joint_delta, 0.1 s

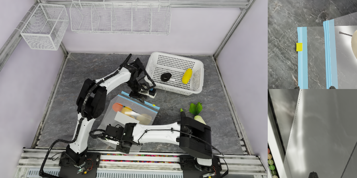R joints 79 114 77 -42 -1 -1, 77 93 21, 3 20 -98, 98 -18 -1, 0. L joints -33 129 106 -63 33 82, 324 -21 70, -26 -49 -83, -89 46 1, 32. Camera -87 29 845, 53 1 -85, 3 -100 0

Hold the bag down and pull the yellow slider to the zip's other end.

R506509491496510505500 L469493501550487448501
